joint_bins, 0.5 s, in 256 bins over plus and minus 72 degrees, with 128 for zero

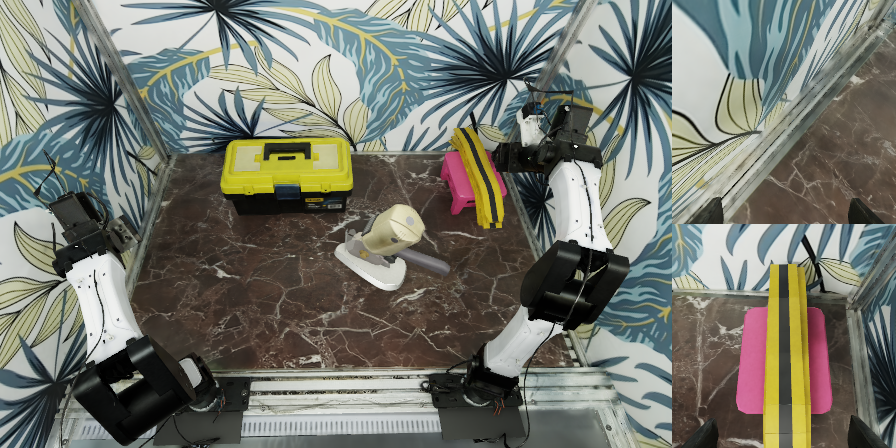R joints -20 101 101 -44 -17 -15, 477 -415 266, 73 5 -68, 6 -100 -1, 75. L joints 34 68 60 -38 -4 -6, 275 505 213, 53 45 -72, 65 -76 1, 71. Camera -140 24 891, 56 -2 -83, -2 -100 1

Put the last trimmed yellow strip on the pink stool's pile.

128 128 129 127 128 128 223 128 128 128 128 128 128 207
